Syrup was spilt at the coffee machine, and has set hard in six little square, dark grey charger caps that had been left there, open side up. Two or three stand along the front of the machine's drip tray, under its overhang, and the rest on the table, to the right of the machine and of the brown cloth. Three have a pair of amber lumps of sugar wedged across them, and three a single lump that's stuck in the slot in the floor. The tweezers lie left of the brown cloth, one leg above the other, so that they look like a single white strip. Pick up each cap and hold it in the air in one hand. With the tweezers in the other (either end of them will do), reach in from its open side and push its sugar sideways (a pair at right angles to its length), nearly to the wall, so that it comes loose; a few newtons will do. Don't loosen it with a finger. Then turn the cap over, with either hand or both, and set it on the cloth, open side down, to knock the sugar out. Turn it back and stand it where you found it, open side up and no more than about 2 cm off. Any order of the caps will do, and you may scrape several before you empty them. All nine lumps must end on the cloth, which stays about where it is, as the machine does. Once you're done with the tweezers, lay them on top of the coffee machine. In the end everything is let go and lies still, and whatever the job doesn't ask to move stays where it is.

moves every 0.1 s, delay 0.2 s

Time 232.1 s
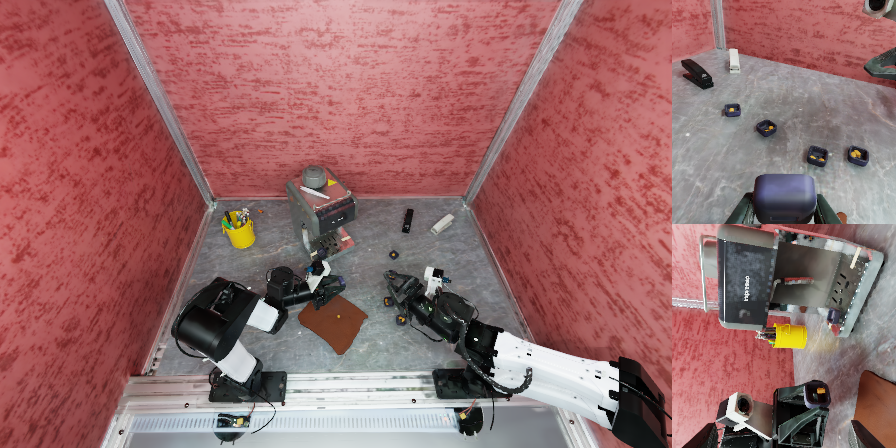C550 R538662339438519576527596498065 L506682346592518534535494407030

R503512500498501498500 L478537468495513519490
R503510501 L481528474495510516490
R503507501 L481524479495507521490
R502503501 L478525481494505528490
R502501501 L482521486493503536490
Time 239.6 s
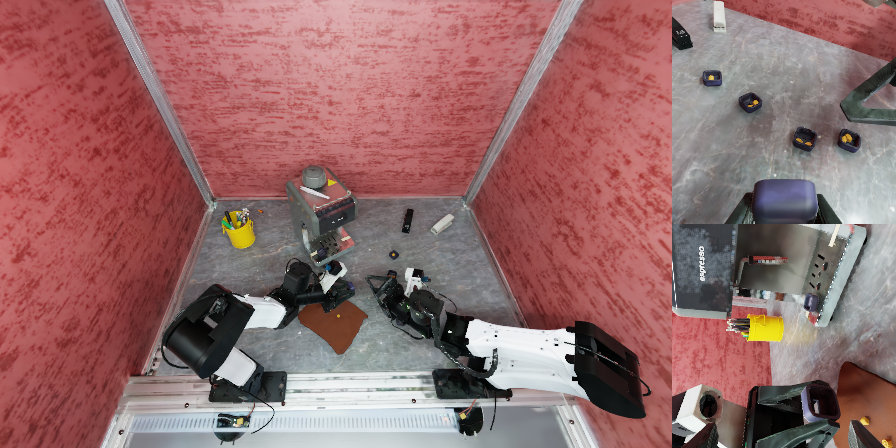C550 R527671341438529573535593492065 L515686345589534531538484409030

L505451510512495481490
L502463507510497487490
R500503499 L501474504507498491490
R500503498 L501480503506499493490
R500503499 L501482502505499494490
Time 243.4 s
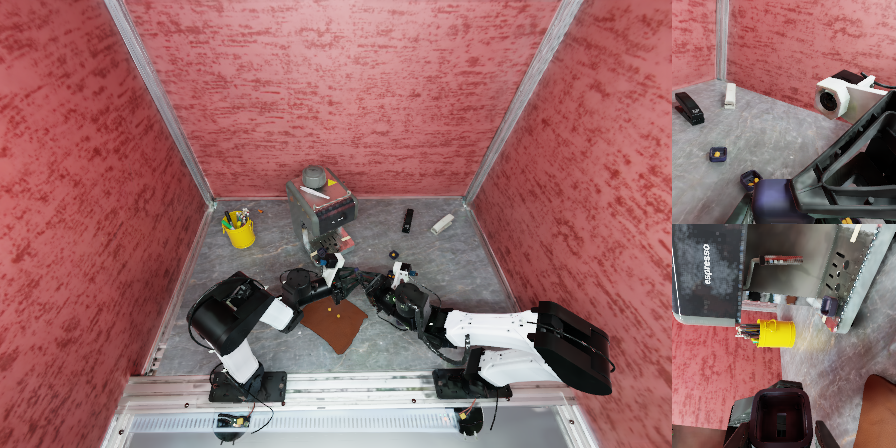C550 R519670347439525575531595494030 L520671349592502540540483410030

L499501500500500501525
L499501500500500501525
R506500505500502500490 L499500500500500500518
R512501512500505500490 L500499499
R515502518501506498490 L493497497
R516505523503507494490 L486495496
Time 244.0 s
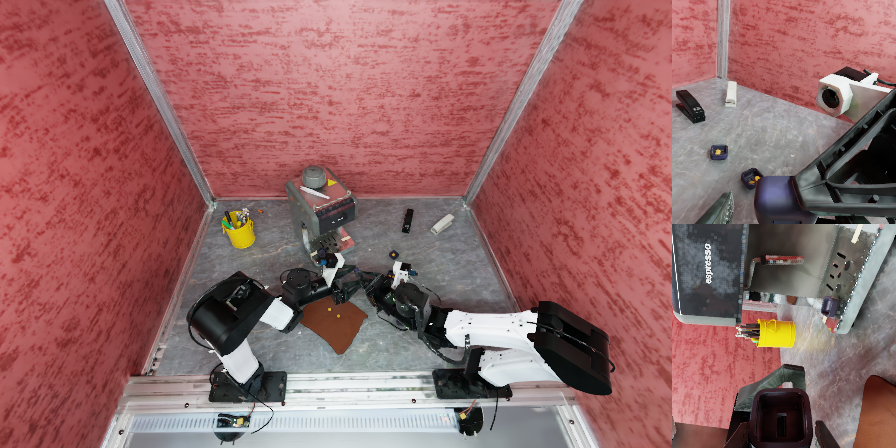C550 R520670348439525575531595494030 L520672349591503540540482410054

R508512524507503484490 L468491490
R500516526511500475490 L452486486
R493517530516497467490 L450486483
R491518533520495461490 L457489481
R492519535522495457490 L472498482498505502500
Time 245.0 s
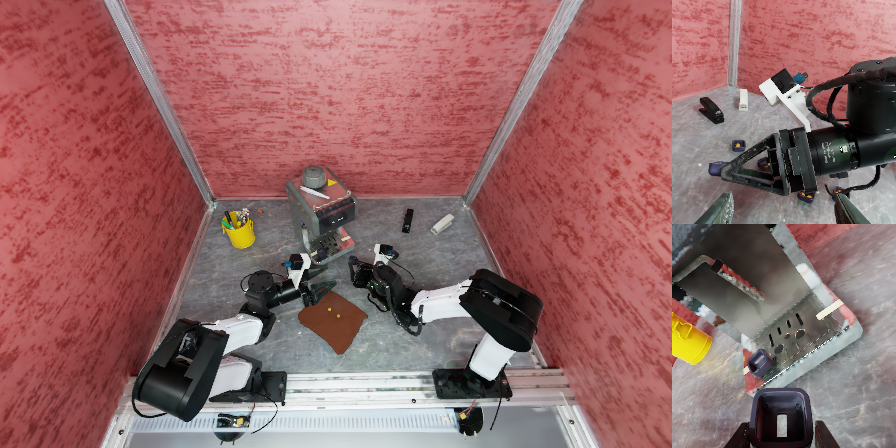C550 R517686369456533583583550524030 L499664344591501541541484410054

R496515536517498467490 L499504495
R496514537514499475490 L499503496
R497509531509500485490 L499502497
R499506524506501492490 L499500498
R501502513503501497490
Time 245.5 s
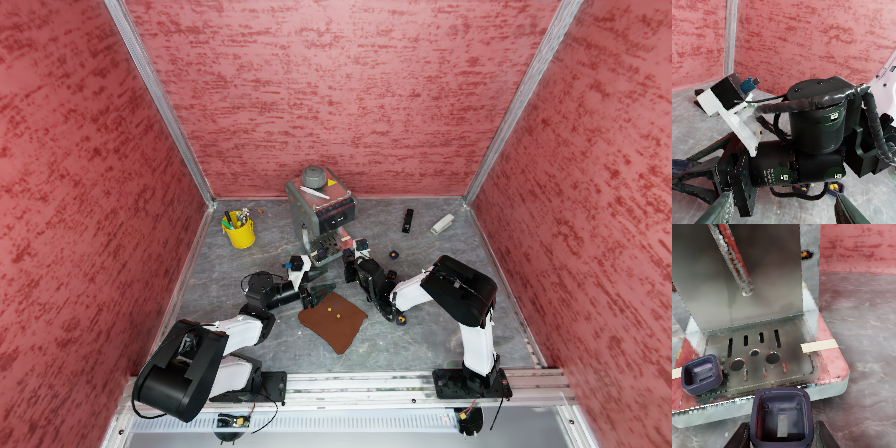C550 R513694381464531588593507536030 L499666343592503540540482410054

R501500507
R502501504
R503502503
R503503503
R503503503
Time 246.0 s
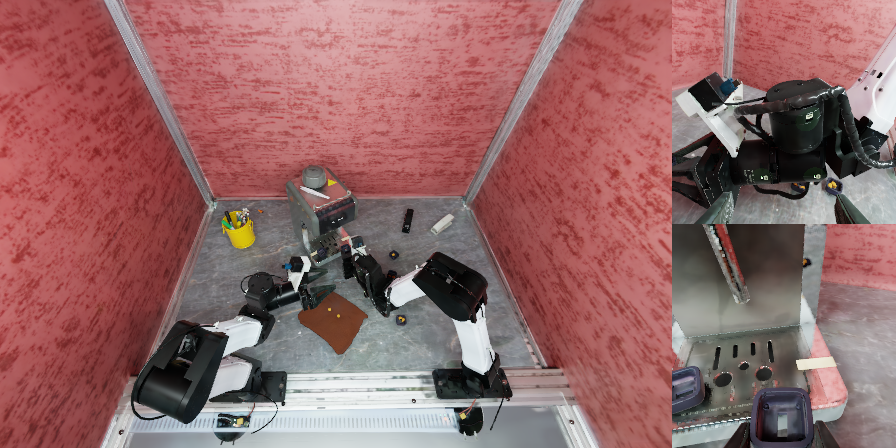C550 R512696386465529589593498537030 L499666342592503540539482410054

R502503502
R501502502
hold
hold
hold
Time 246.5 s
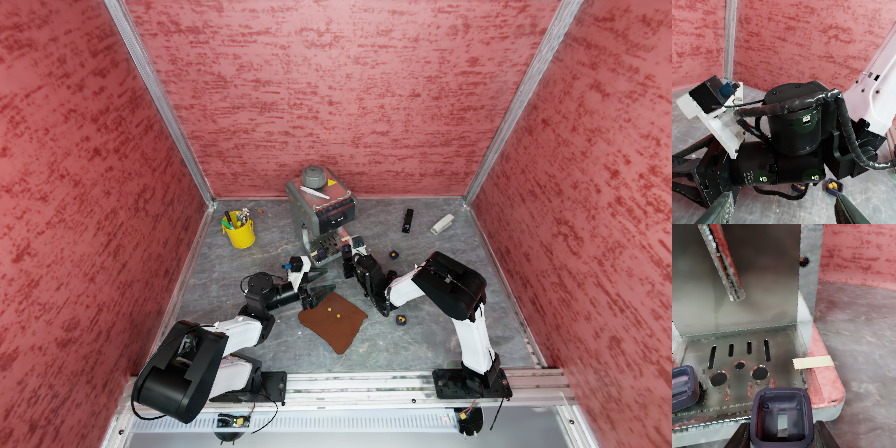C550 R513696387466529589593498536030 L499666342592502540540482410054

hold
hold
R499502506
R497503511
R495505519
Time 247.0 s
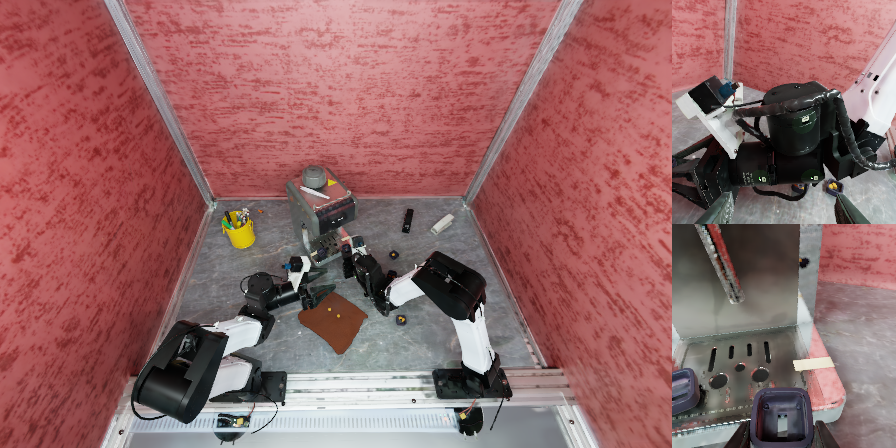C550 R513696387466529590593499536030 L499666342592502540540482410054

R493507522
R492511519
R492515515498497498490
R493518507497497497490
R495518503497497497490
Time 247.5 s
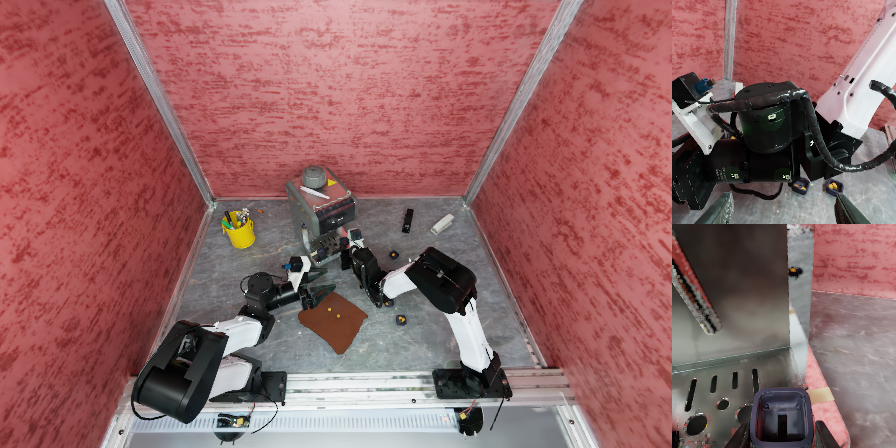C550 R511697396468526591594500533030 L499666342592502540540482410054

R496513499498497497490
R496508498498497498490
R496504498499497498528
R496503498499497498528
R496503498499497498520
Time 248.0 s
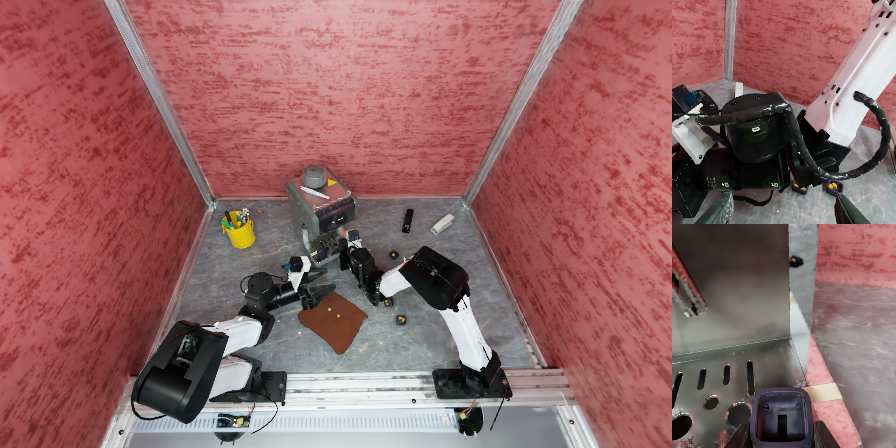C550 R510701398468528591594500533033 L499666342592502540540482410054

R497503498499497498500
R497503498499497498500
R498503499
R499503499
R503498493
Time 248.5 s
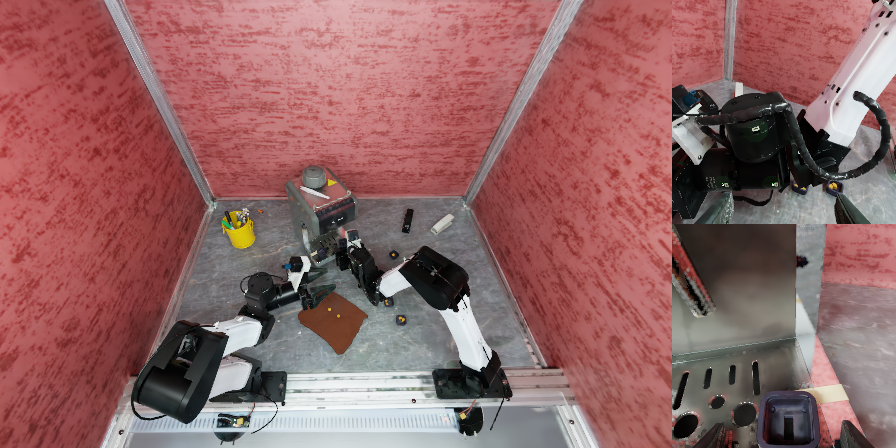C550 R510701397467528590594500535057 L499666342592502540540482410054

R505493487
R511484472
R514473459
R521467456499500500500
R523462460499499501500
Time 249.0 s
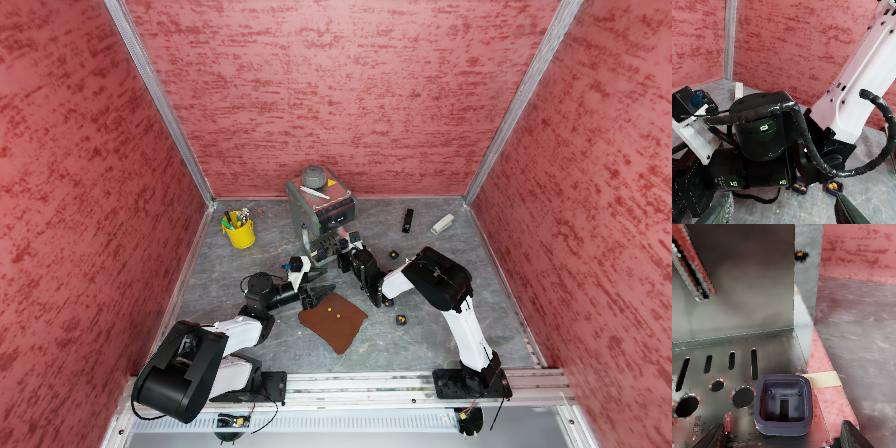C550 R511702395466530589593499536057 L499666342592502540540482410054

R539476476494497498500
R552493488488495495500
R567512499482491492500
R572523501478486489500
R568528497476482488500
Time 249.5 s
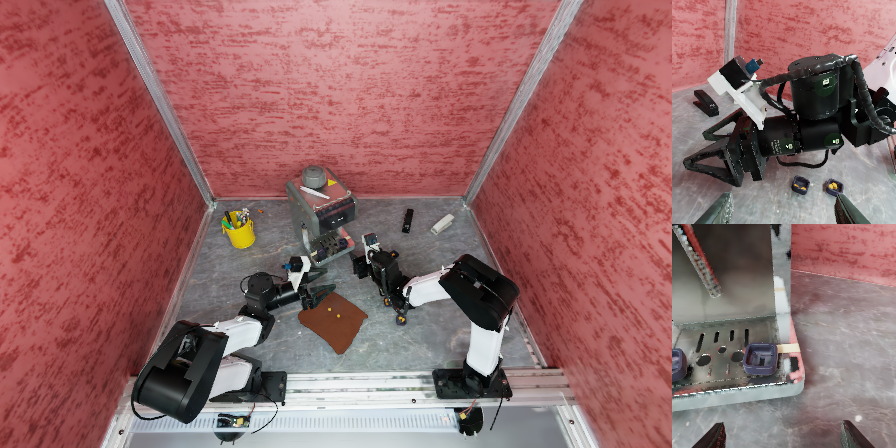C550 R523691383464535586592498539057 L499666342592502540540482410054

R560529492475479489500
R544524488477479491500
R532515489481480493500
R517509488487482496500
R509508487489486497500
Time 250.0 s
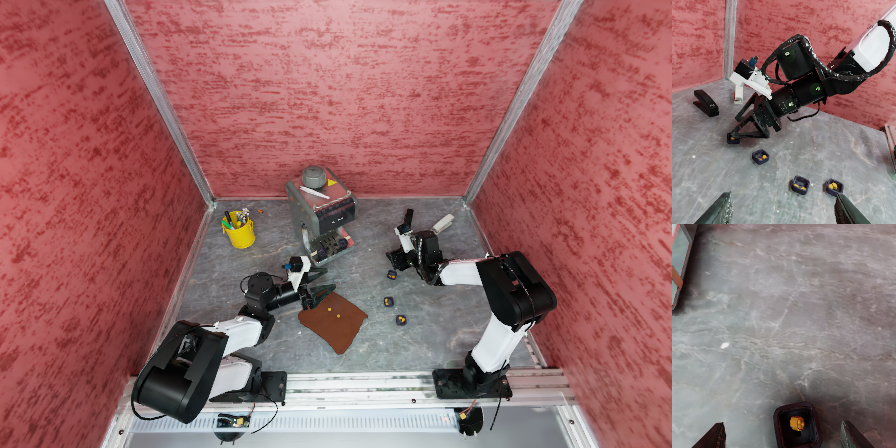C550 R558701390464564568587497549057 L499666342592502540540482410054

R501508486492490499500
R497506489494493500500
R496504492497495500500
R497502495498497501500
R497501497
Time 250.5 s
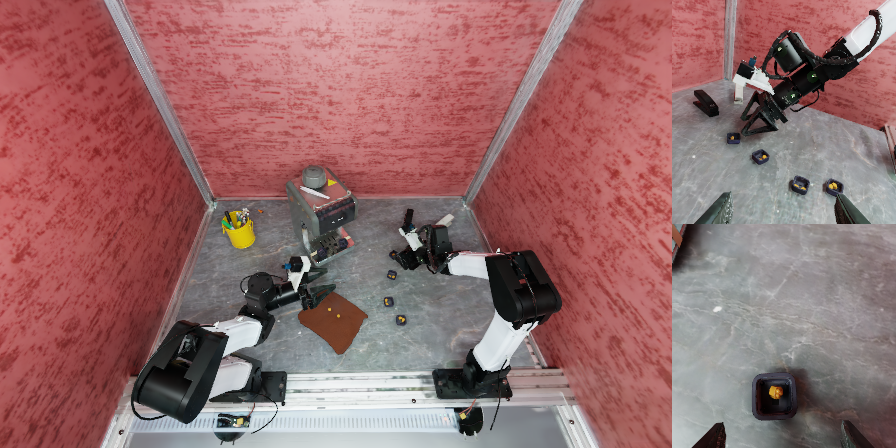C550 R562702389459571558581499559057 L499666342592502540540482410054

R498500497
R498500497
R499500498
hold
hold
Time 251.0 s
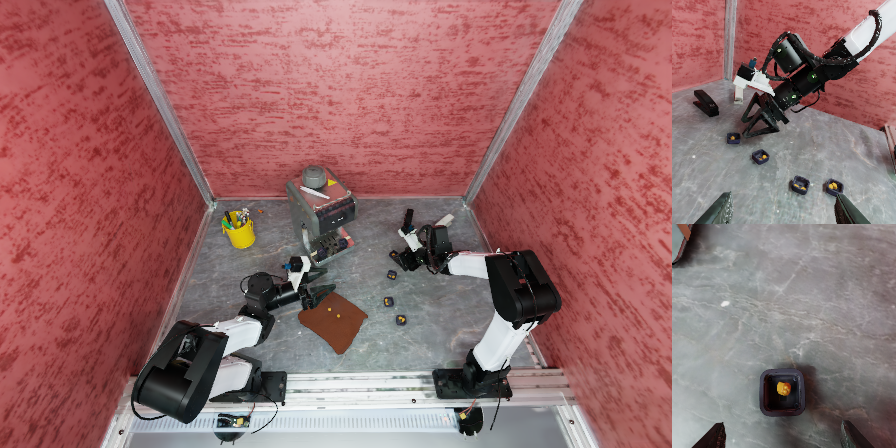C550 R562703388457571556579500561057 L499666342592502540540482410054

hold
R498503506502501500500
R496506512504502500500
R494513515503502500500
R493516515503501500500
R493514512502501500500
R493513509501501500500
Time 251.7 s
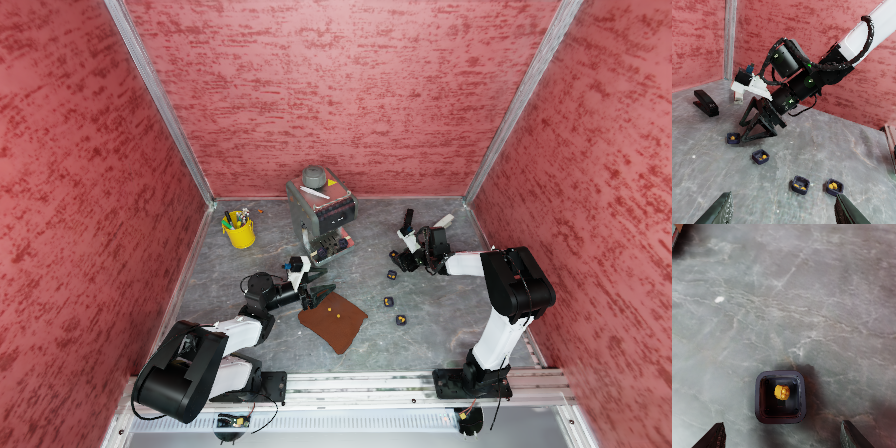C550 R561707389457572555579501561057 L499666342592502540540482410054

R494506507
R496501507
R497499505
R498499505
R498499505
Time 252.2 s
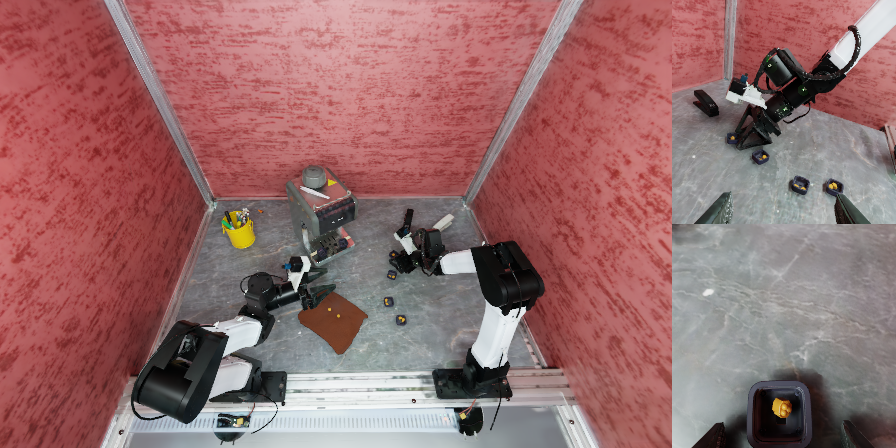C550 R560711390457572554579501562057 L499666342592502540540482410054

R498499504
R499499503
R500499502
hold
hold
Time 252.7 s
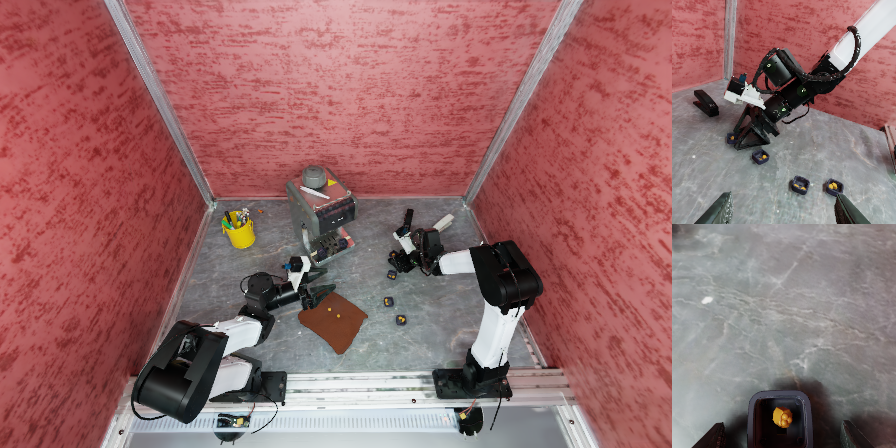C550 R559711391457572555580501561057 L499666342592502540540482410054

hold
hold
R500500500500499500464
R500500500500499500464
R500500500500499500480
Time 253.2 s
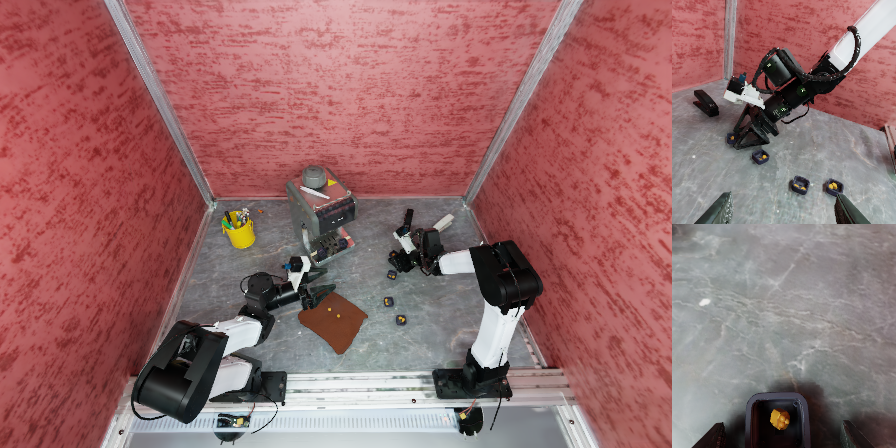C550 R559711391458572556580500560049 L499666342592502540540482410054

R500501499500499500492
R500500499500499500492
R499500499500499500492
R499493499
R499485499
R496470495498501504490
R492455491496502507490
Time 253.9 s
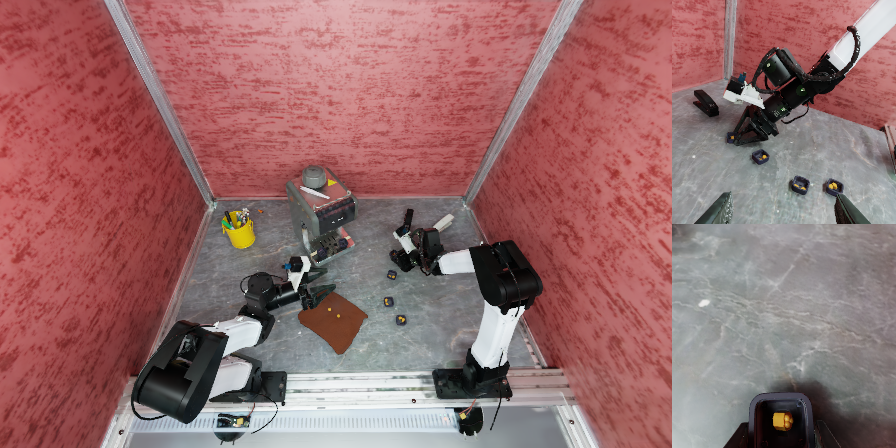C550 R559711391458572556580500560030 L499666342592502540540482410054

R483449482491506517490
R475452474486509526490
R468462462479512534490
R464468455473514539490
R463470450470515542490
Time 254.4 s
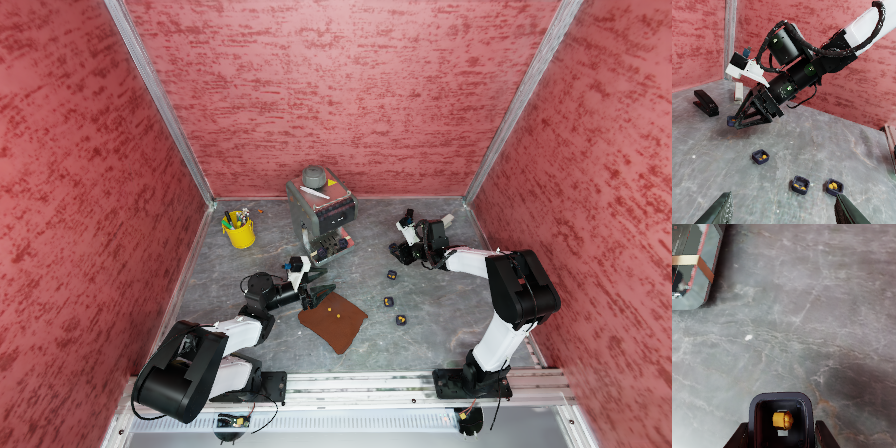C550 R555696389450568554582515555030 L499666342592502540540482410054

R463467451470516544490
R463464454470517545490 L507501502
R462459458472517545490 L515503504
R463457462474517544490 L532508509
R465456465476516543490 L547508514
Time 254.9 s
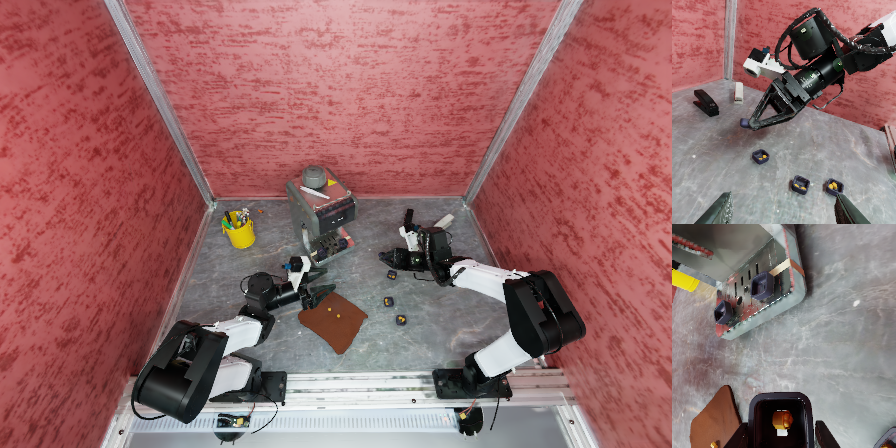C550 R541686371430556544570567526030 L499667342592503540539482410054

R469461470480513536490 L549502519505497498500
R472466474484509530490 L544495522507495497500
R480474483490506520490 L530489520508494496500
R487482489495504513490 L521489516507495496500
R496488496499504507490 L511490511505496497500
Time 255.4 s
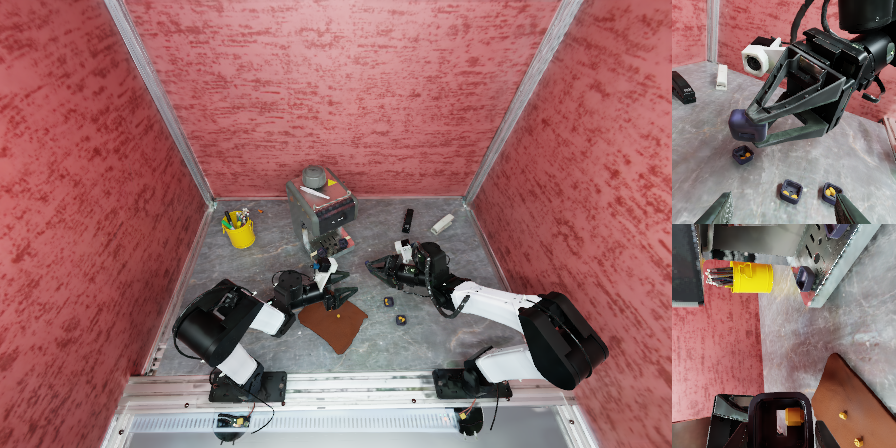C550 R527675356415537539538592495030 L516674345593508536537479409054

R501492499500504504490 L506492507504497498500
R503494500501503502490 L504492505504498498500
R503494500502503502490 L504492504504499498500
R503495499502502502490 L504492503504500498500
R503495499503502501490 L504493502503500498500
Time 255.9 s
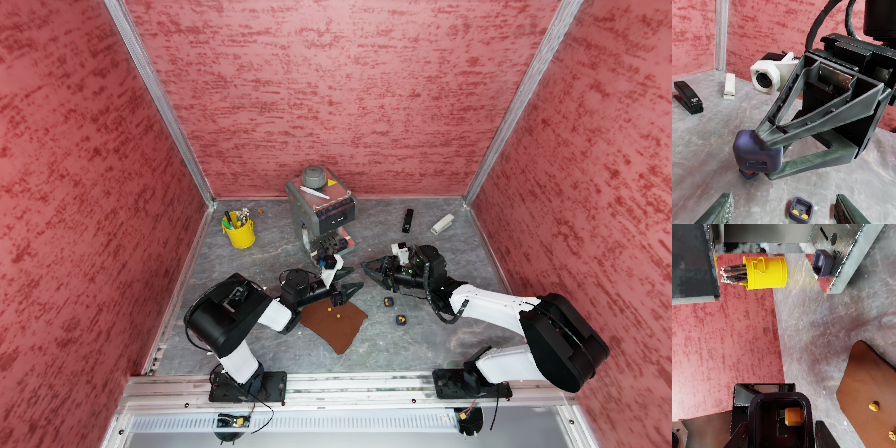C550 R524672354414533539531594490030 L519674348592506540540481410054

R503495499 L504494502503500498500
R502496500 L503497501
hold
hold
R500502499
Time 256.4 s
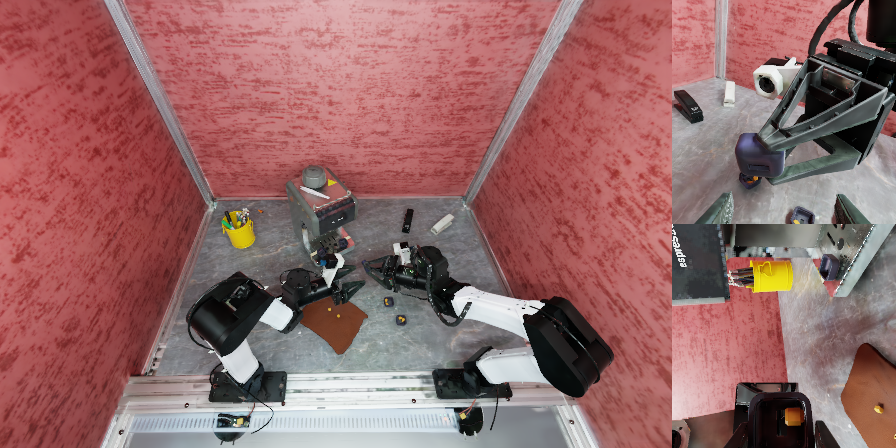C550 R525670354414531541530595491030 L520672349592503540540482410054

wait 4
R496500495500498500490
R491500491500497500490
R487500486500495500490
R486499485500495500490
R488499487500496500490
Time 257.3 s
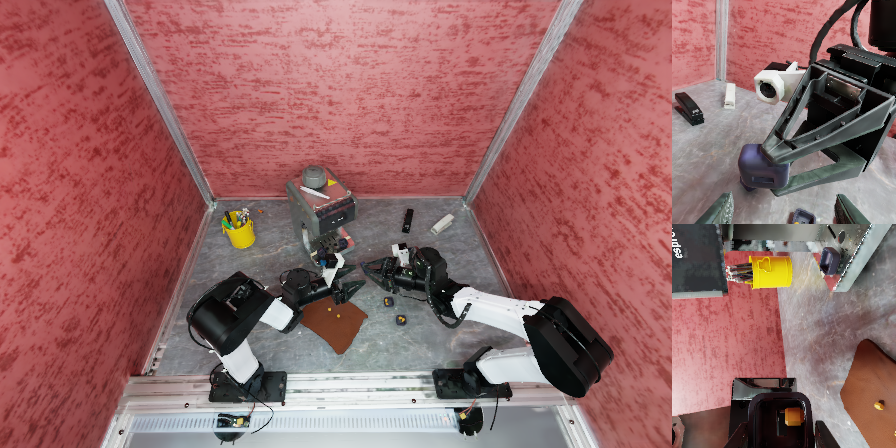C550 R524671353414531540530595492030 L520672349592502540540483410054

R490499489500496500490
R495500494
R499500498
L500501500500500501490
L500501500500500501490
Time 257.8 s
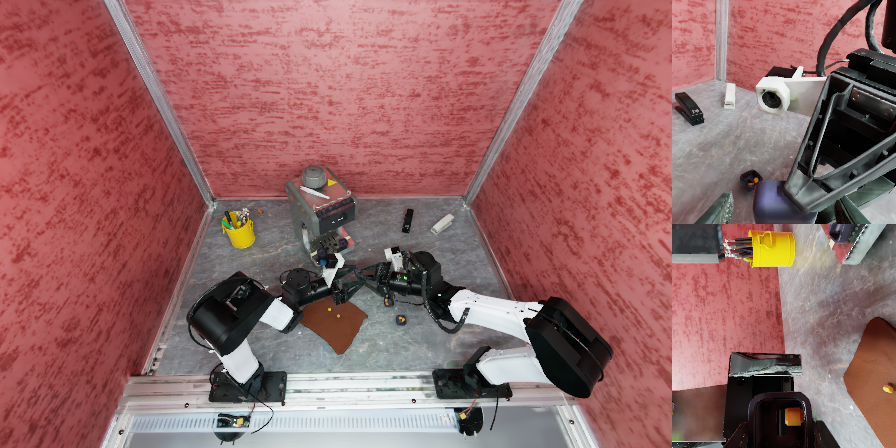C550 R519671347411531534531595494030 L520672349592502540540483410054

L500501500499500500494
hold
hold
hold
L500501500499500500476
L500501500499500500476
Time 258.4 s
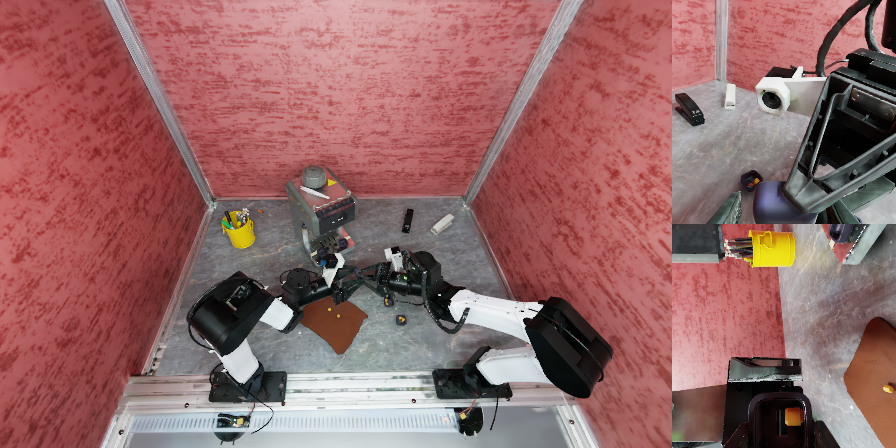C550 R519671347411531534530595494030 L520671349592502540540483410045

L500501500499500500487
L499501500499500500492
L499501500499500500492
L499501500499500500492
R500501499499500500537
R500500499499500500537
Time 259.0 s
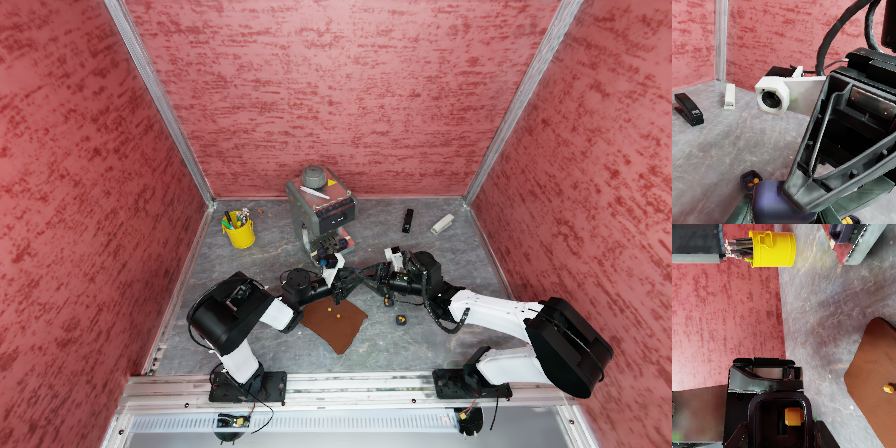C550 R519671347411531534530595494030 L520671349592502540540483410030

R506498497499500500524
R511497495
R525493490
R537493488
R541495488 L494506496502502503490
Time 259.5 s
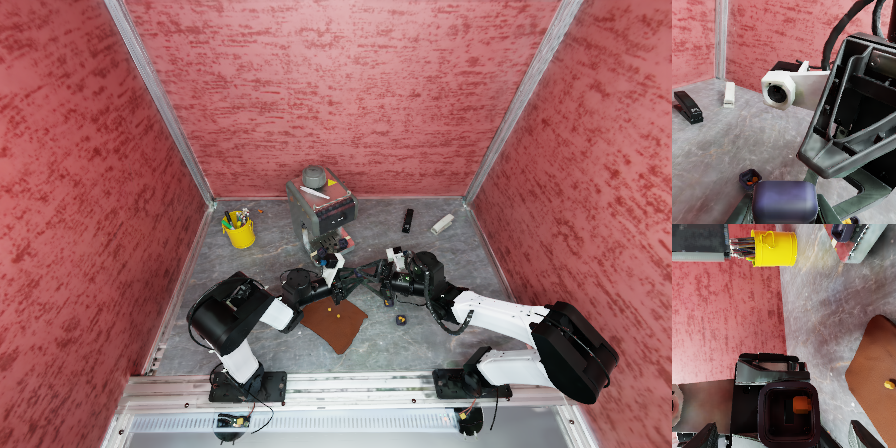C550 R521669346411530534530595494065 L520672349592503540540482410030

R537499487498497499500 L488511492503505506490
R525506488497496498500 L471527482505511513490
R516510488496495498500 L457538473508517519490
R506510490497495498500 L452544465509520523490
R503508493498496498500 L455547459507523525490
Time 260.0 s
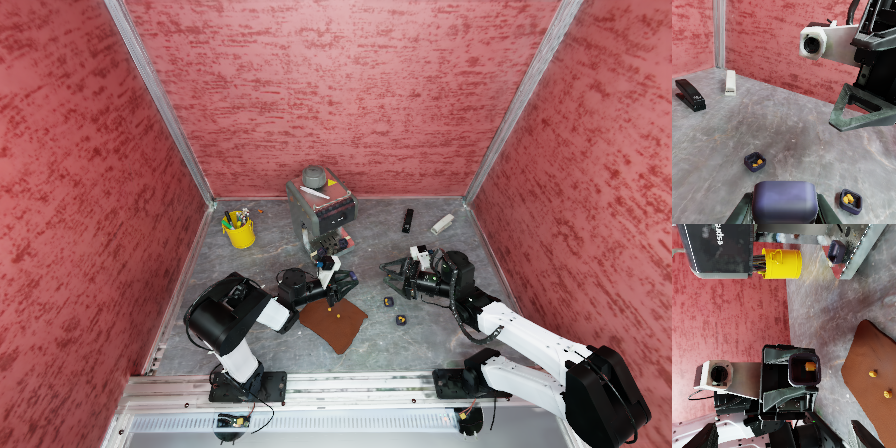C550 R536664345412528538528596495065 L514677348592509537538485409030

R501506495498497499500 L465544459503520524490
R501504497 L471544461499517522490
R501503498 L478538466496513519490
R500502499 L482532472495509516490
R500502499 L481527477495507522490
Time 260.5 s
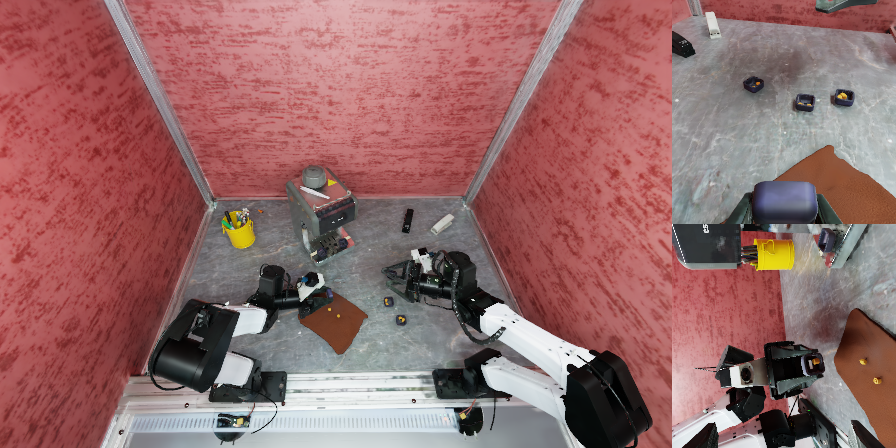C550 R537665343411530535530595493065 L498690339591534525526500404030

L479527479495505529490
R500502500 L482522485495504536490
R501502500 L485521486492502541490
R500502501 L488519486490502545490
L486518488490499547490
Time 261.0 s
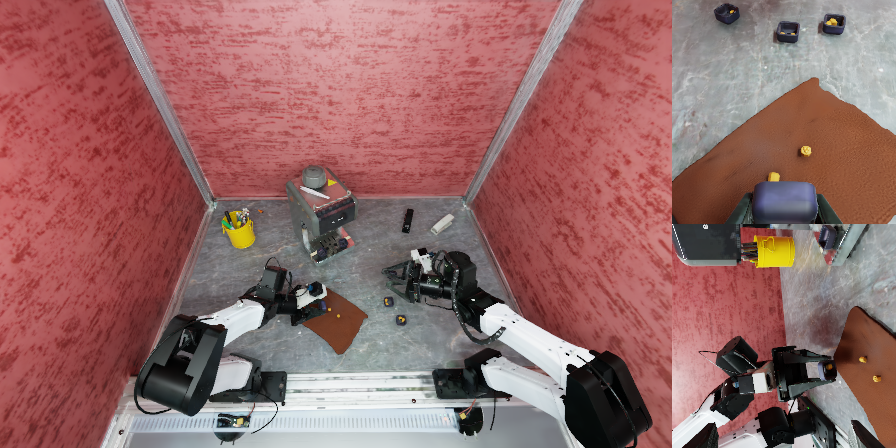C550 R537665343411530534530595494065 L493698334578560518520502402030

L481519490489497550490
L476520490489495553490
L473517491489495555490
L471513491490495556490
L469510491492495551490
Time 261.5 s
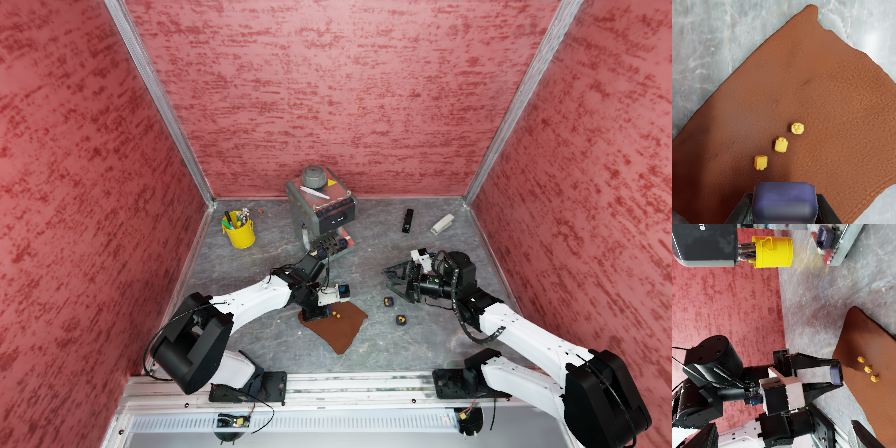C550 R537666343411530534530595493065 L495702333536593507514502401030

L468506489493495545490
L468502488494496535490
L472498490495497527490
L477496491497498518490
L482495492497499512490
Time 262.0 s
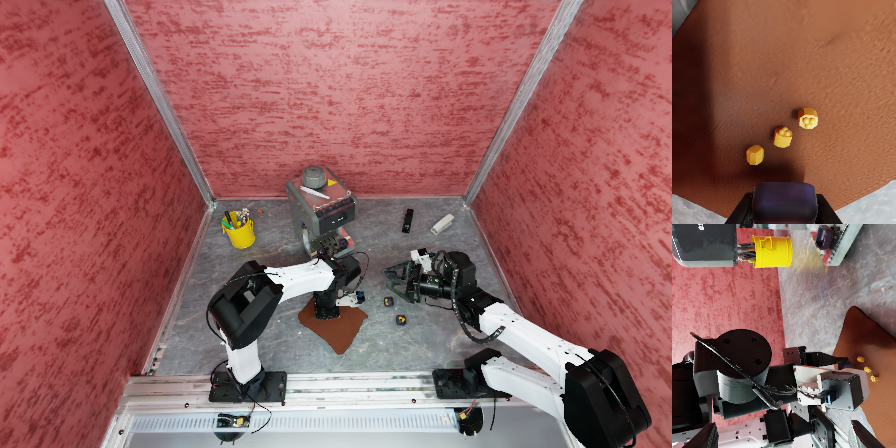C550 R537666343411530534530595493065 L493706333487599499516501401030

L486496492497499509490
L489496493497500507490
L490497493497500506490
L491498493498500505490
L494499495498500504490
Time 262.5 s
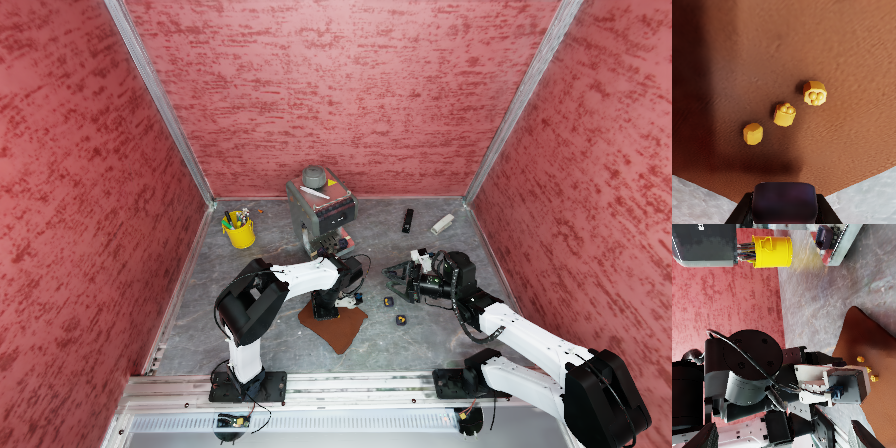C550 R537666343411530533530595493065 L489705332478597497518501402030

L496499497
L498500499
hold
hold
hold
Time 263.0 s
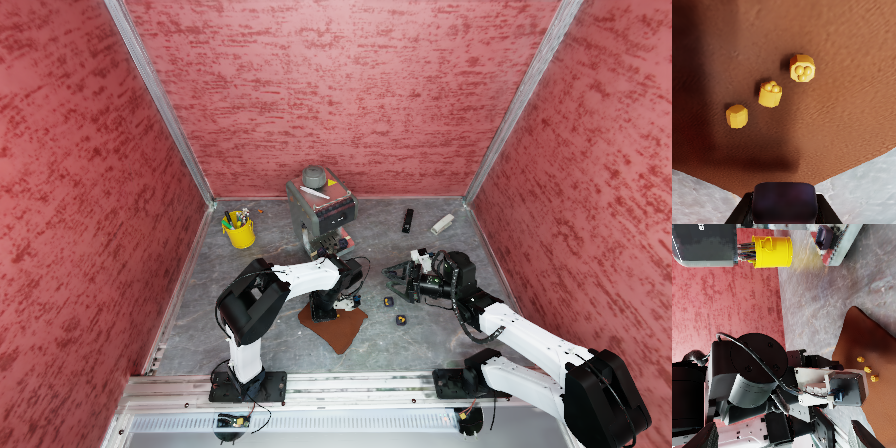C550 R537666343411530534530595493065 L487705330473596495518500402030

L501504501
L501508501
L501512501
L502514501
L501514500
L500513500
L499510499
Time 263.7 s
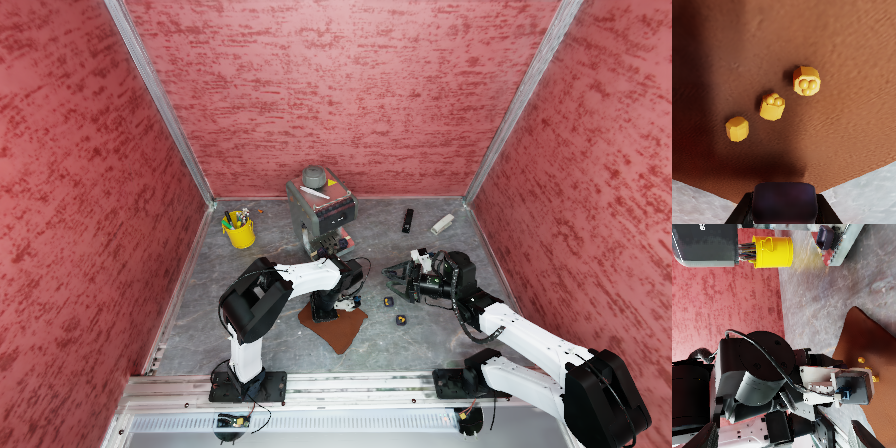C550 R537666343411530534530595493065 L488707331473596495518500402030

L500508499
L499506499501500499514
L499506499500500499509
L499505499500500499506
L499505499
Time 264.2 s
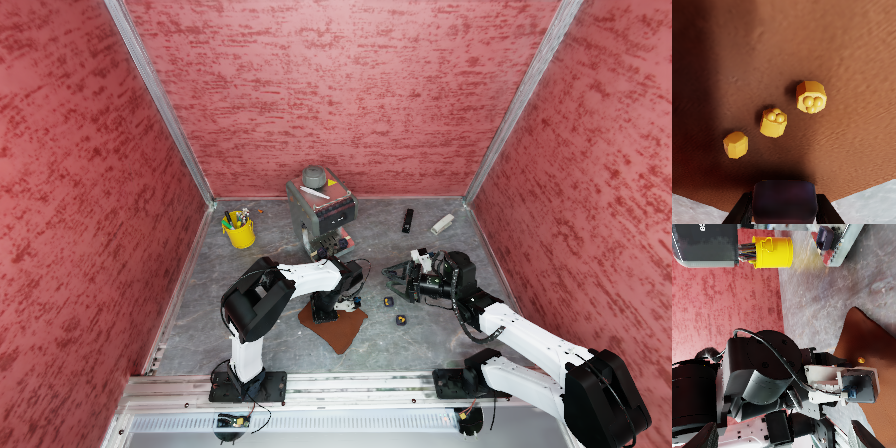C550 R537666343411530534530595493065 L488709331474596495518500402036

L499504499
L500502499
hold
hold
hold
